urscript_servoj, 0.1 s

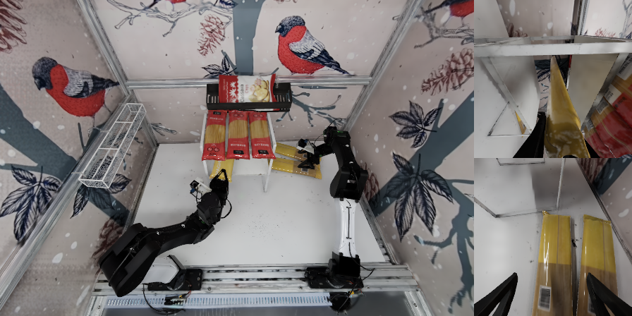R joints -9 153 149 -81 -43 -86, 531 -274 94, 16 67 -73, 98 -21 3, 94. L joints -42 76 26 53 -31 -88, 342 119 241, 99 -17 1, -1 -3 100, 26. Camera -118 58 900, 64 0 -77, -1 -100 -1
servoj([-0.1527, 2.6685, 2.6009, -1.4080, -0.7439, -1.5029]) # right
rq_move(0) # right
servoj([-0.7248, 1.3324, 0.4519, 0.9163, -0.5477, -1.5279]) # left
rq_move(185) # left

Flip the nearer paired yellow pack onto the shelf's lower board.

servoj([-0.1658, 2.7055, 2.6002, -1.4003, -0.7268, -1.4748]) # right
servoj([-0.7046, 1.4121, 0.4741, 1.0015, -0.6666, -1.5520]) # left
rq_move(255) # left
